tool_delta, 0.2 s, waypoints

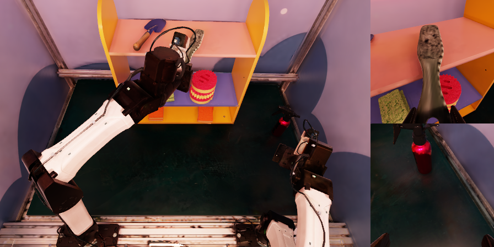R 409 692 348, 30 67 68, 91 1 -41, 97. L 7 436 515, 35 28 89, 92 5 -38, 34. Camera 857, 2 82 57, 100 -3 0

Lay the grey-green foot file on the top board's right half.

R500500500500500500501 L536497501495513496474
